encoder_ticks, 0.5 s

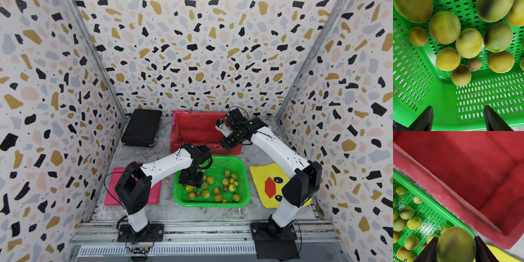R joints 30 100 97 -63 -1 -7, 358 -102 216, 34 19 -92, 61 -79 6, 41. L joints -47 101 79 -75 7 -32, 180 77 112, -17 0 -99, -25 -97 4, 61. Camera -121 69 891, 64 -2 -77, -1 -100 2
2385,3185,3155,1334,2041,1974,41,1510,3197,2944,1195,2129,1680,61

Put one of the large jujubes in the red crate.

2368,3189,3182,1353,2039,1987,36,1498,3207,2952,1182,2136,1663,61
